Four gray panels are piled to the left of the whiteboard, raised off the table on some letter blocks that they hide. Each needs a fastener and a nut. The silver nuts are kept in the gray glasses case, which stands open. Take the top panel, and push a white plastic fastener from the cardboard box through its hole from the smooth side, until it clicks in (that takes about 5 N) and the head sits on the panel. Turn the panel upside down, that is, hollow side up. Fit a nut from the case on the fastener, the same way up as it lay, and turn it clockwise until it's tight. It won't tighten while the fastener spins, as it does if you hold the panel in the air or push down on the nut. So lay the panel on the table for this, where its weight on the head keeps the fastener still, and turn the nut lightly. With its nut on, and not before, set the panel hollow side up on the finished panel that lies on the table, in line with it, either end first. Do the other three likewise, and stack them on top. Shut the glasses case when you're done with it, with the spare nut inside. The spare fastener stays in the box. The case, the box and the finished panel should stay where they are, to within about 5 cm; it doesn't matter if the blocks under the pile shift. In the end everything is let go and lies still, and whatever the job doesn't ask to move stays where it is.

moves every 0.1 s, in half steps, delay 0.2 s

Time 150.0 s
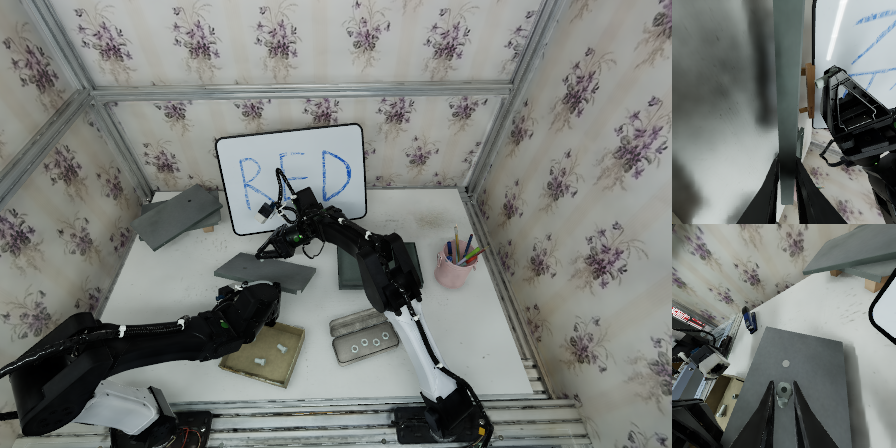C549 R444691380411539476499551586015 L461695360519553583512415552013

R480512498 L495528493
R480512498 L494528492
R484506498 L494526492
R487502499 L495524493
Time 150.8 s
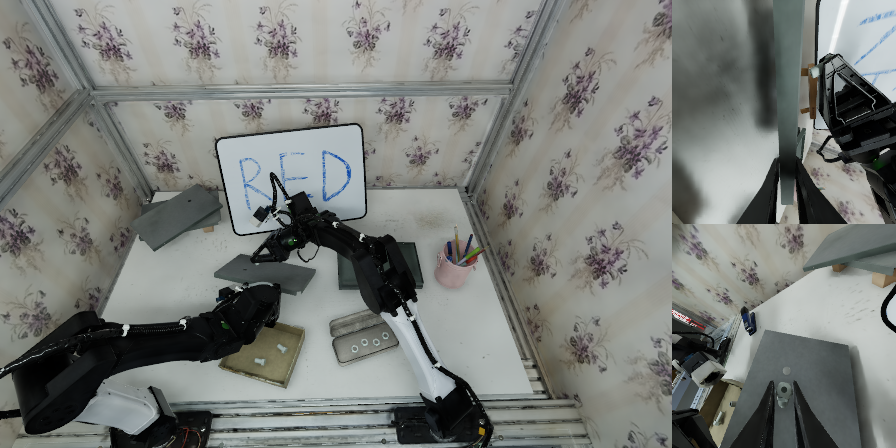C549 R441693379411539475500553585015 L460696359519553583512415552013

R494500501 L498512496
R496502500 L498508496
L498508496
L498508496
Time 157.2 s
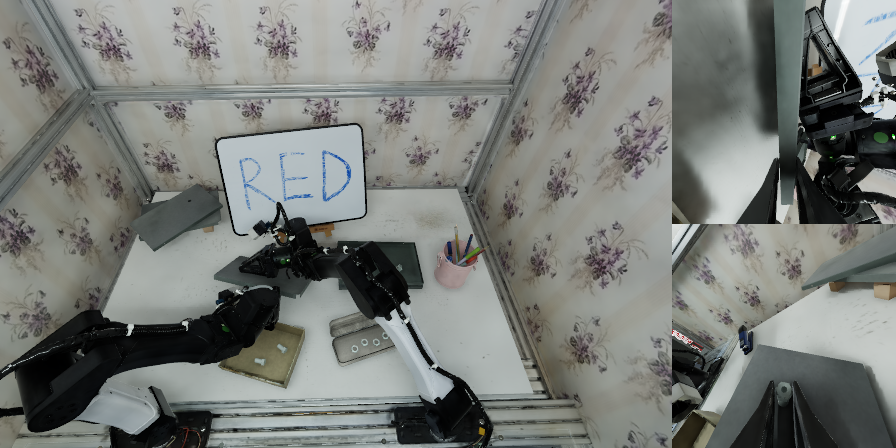C549 R432700377403519486498552585015 L460698359518554582513416552013

R503504497
R504504498
R504504498
R504504498
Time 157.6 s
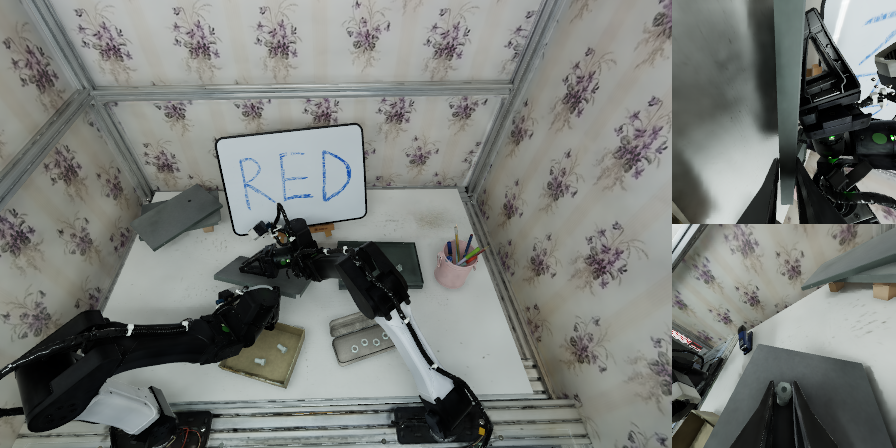C549 R432700377403519487498552586015 L460698359518554582513416552013

R504504498
R504504498
R504504498
R504504498
hold
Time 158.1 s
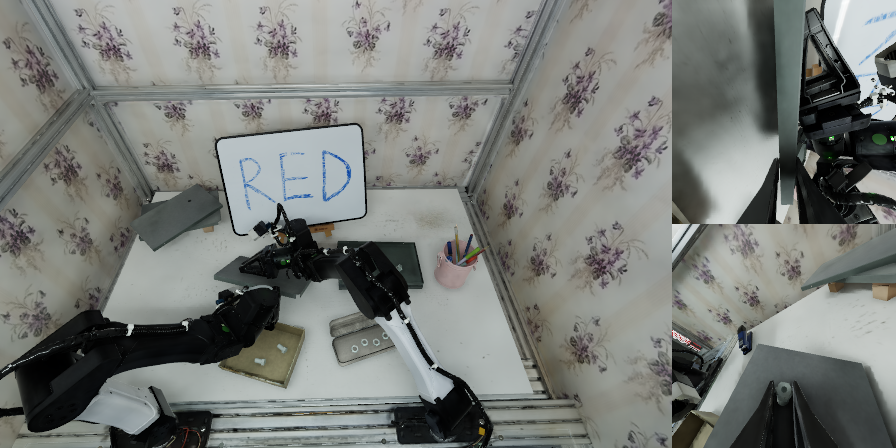C549 R432700377403519487499552586015 L460698359518554582513416552013

hold
hold
hold
hold
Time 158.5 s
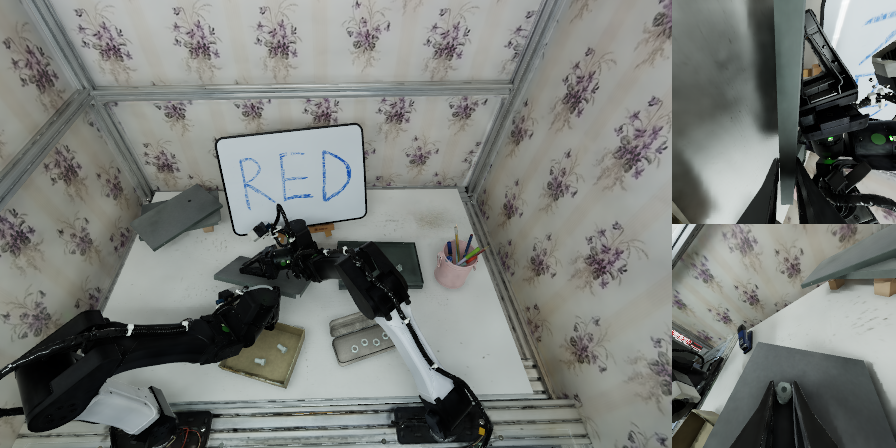C549 R432701376403520487499553585015 L460698359518554582513416552013

R499498498499500498514
R499498498499500498509
R500498500500498500507
R499496503
R498494501
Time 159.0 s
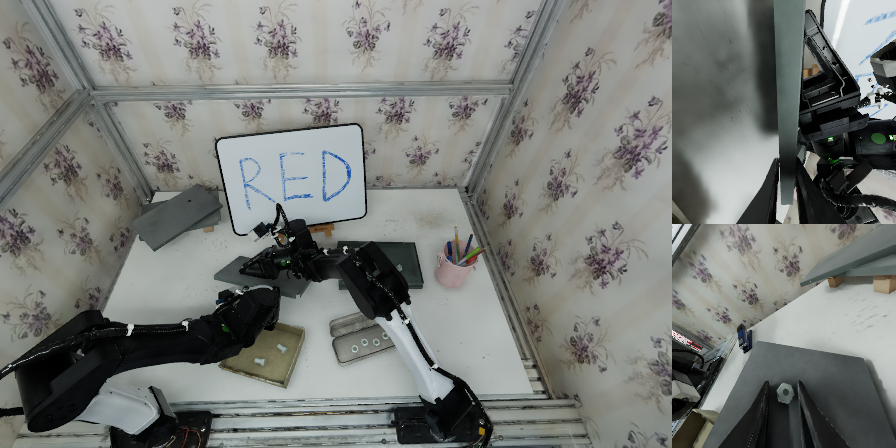C549 R433701376403521487500553585025 L460698359518554582513416552013

R497494499
R497496499
R503488503502498499500
R509482507503496497500
R515476511502494495500
R519470514502492495500
R522464515504494494500
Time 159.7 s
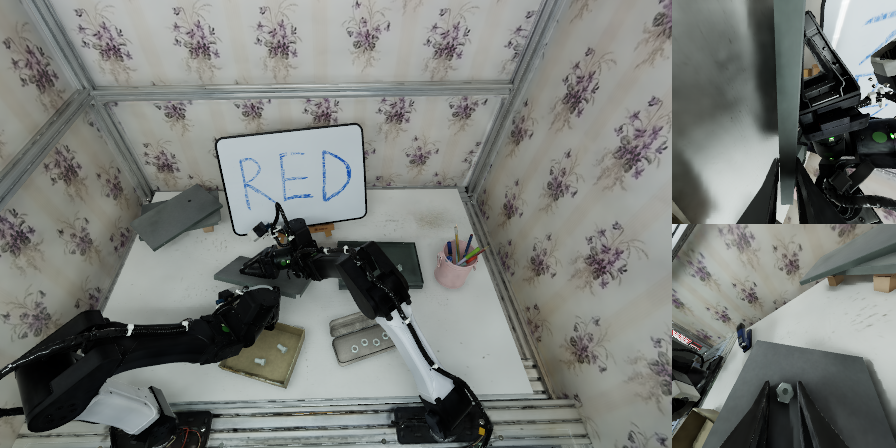C549 R433702376404522486500553585024 L460698359518554582513416552013

R520454517507494495500
R512452512509496501500
R503450512511496504500
R497450508512496508500
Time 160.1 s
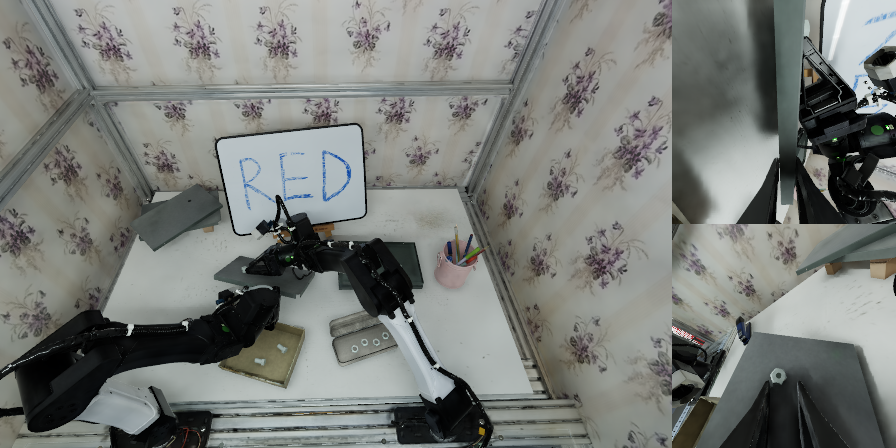C549 R437703378406529483502556583024 L460698359518554582513416552013

R493448509514498512500
R493448509514498512500
R494448511514498512500
R494450511514498512500
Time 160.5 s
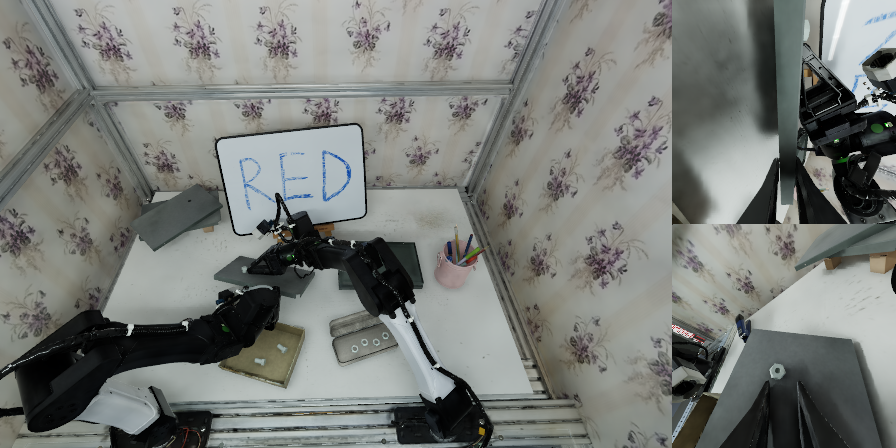C549 R438703377407530482502557582024 L460698359518554582512416552013

R494458511513500510500
R495474509509500507500
R499490507504500505500
R500502504
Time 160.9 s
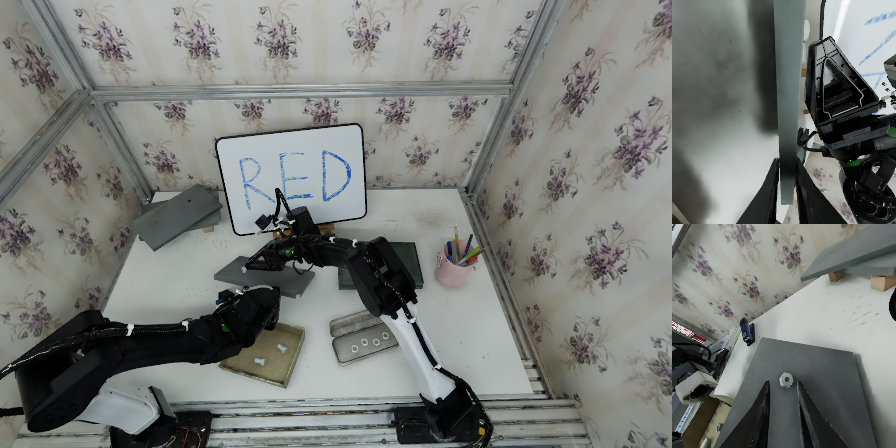C549 R437697378406528482499554584024 L460698359518554582512416552013

R501506502
R500508500
R499510498
R499510498
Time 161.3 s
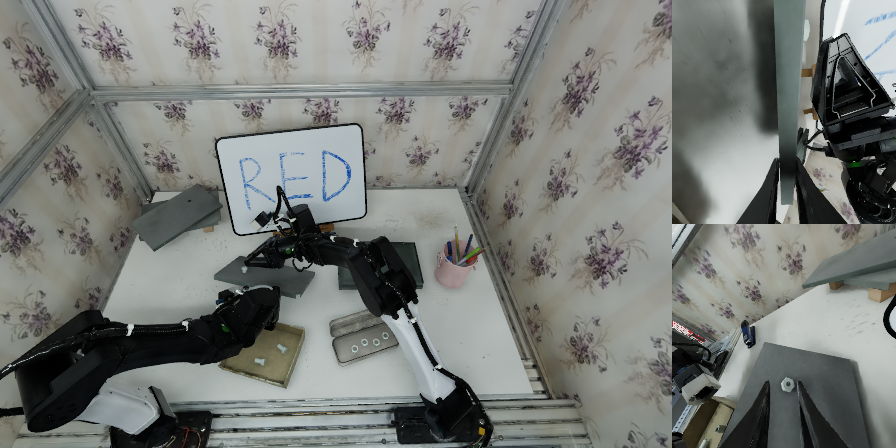C549 R437695379405526482498551586024 L460698359518554582512416552013

R499510498
R499510498
R500510500
R500510500
R499510498
R499510498
R499510498
R500510500
R500510500
R500510500
R494512501498500496483
R486516504498500496483
R484518503498500496493
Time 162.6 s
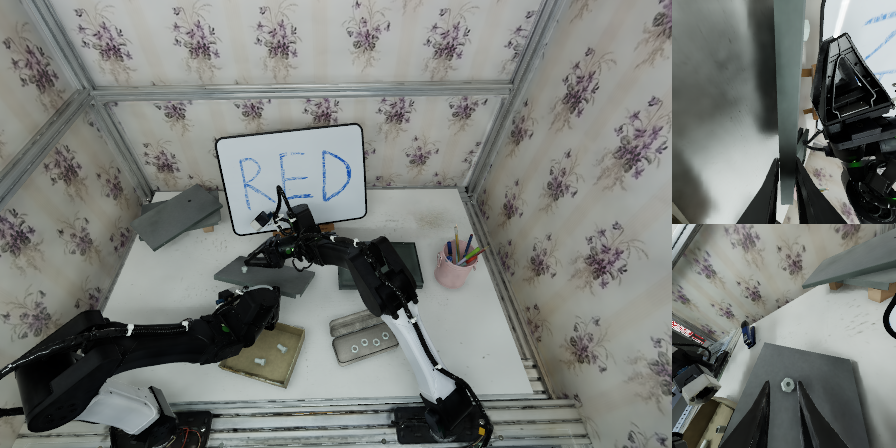C549 R437695379405526482498552586019 L460698359518554582512416552013

R485520500498502494500
R488522492498502494500
R492522491498502494500
R494520492
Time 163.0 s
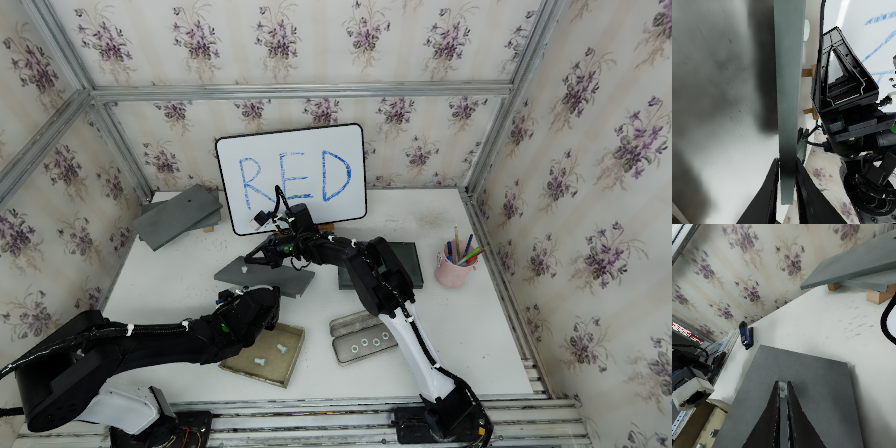C549 R435696380405526482498551586005 L460698359518554582512416552013

R498522494498502494500
R500540485492502491500
R502558475486500487500
R505574465482500484500
R509586459478498479500
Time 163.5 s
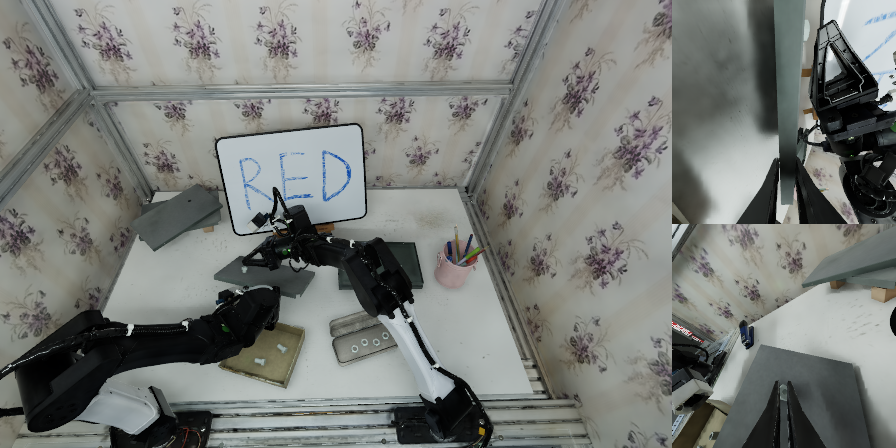C549 R434697379405526482498551586005 L460698359518554582512416552013

R509572466481500482500
R512584462478500479500
R512592458475500476500
R513596455472498475500
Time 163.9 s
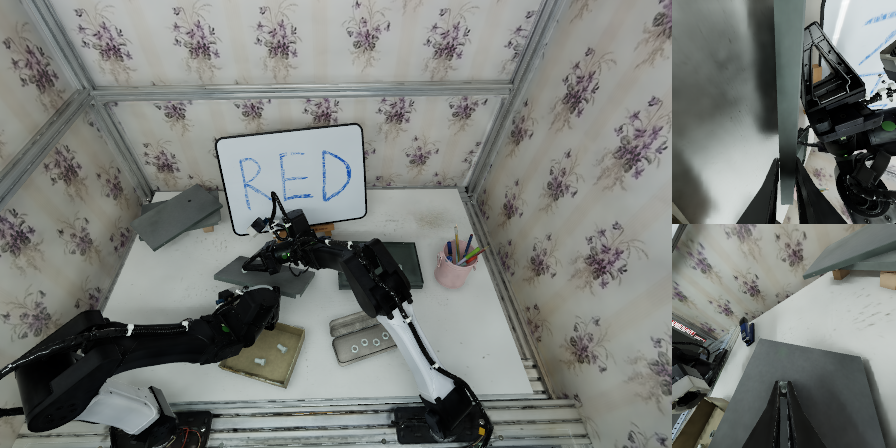C549 R434700377406527480498554584005 L460698359518554582512416552013

R513596455472498475500
R514602451471498473500
R515608448468498472500
R516612445468498470500
R517618443465498469500
R517622438465496469500
R516626436464496467500
R516626436464496467500
